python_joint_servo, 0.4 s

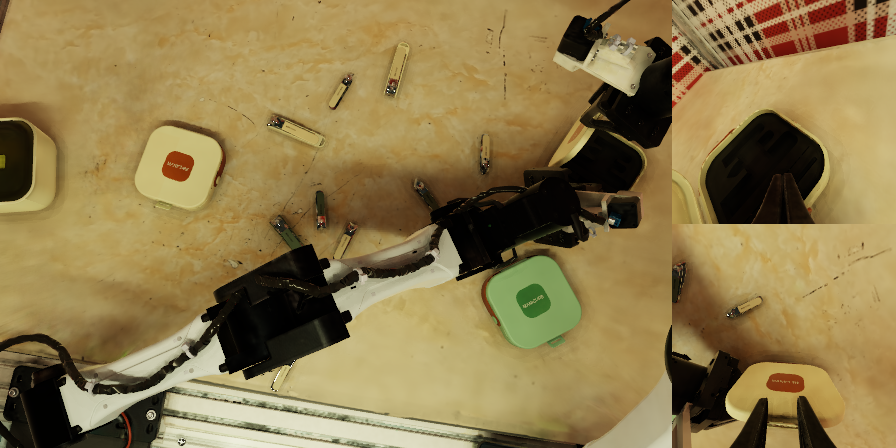R joints -1 125 118 -77 -15 -68, 448 -268 142, 10 27 -96, 92 -39 -1, 21. L joints -59 161 127 13 -2 24, 383 -317 33, 49 -78 -38, -85 -35 -40, 0. Camera 150 0 767, 18 3 -98, 16 -99 0
right.servo_j([-0.025, 2.179, 2.061, -1.352, -0.264, -1.195])
right.gripper.move(0.021)
left.servo_j([-1.038, 2.816, 2.214, 0.227, -0.030, 0.420])
left.gripper.move(0.000)

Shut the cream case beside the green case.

right.servo_j([-0.036, 2.170, 2.061, -1.365, -0.238, -1.208])
right.gripper.move(0.018)
left.servo_j([-1.038, 2.829, 2.206, 0.214, -0.029, 0.419])
